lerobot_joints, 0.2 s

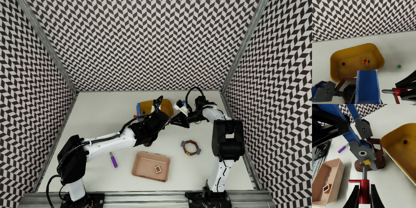R joints -1 110 77 -51 -67 -61, 364 -147 151, 3 92 -39, 91 -18 -36, 14. L joints -57 107 83 -13 -42 -25, 368 -60 216, 88 -15 -45, -17 -99 -1, 12. Camera -114 -56 892, 63 0 -77, -1 -100 -1
{"right_j1.pos": -0.6, "right_j2.pos": 109.6, "right_j3.pos": 77.4, "right_j4.pos": -50.9, "right_j5.pos": -66.9, "right_j6.pos": -60.7, "right_grip.pos": 15, "left_j1.pos": -57.3, "left_j2.pos": 106.5, "left_j3.pos": 83.3, "left_j4.pos": -12.8, "left_j5.pos": -42.4, "left_j6.pos": -25.0, "left_grip.pos": 13}

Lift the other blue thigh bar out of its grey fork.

{"right_j1.pos": -2.5, "right_j2.pos": 111.6, "right_j3.pos": 75.9, "right_j4.pos": -50.8, "right_j5.pos": -64.2, "right_j6.pos": -69.1, "right_grip.pos": 0, "left_j1.pos": -57.3, "left_j2.pos": 106.5, "left_j3.pos": 83.3, "left_j4.pos": -12.8, "left_j5.pos": -42.3, "left_j6.pos": -25.0, "left_grip.pos": 0}
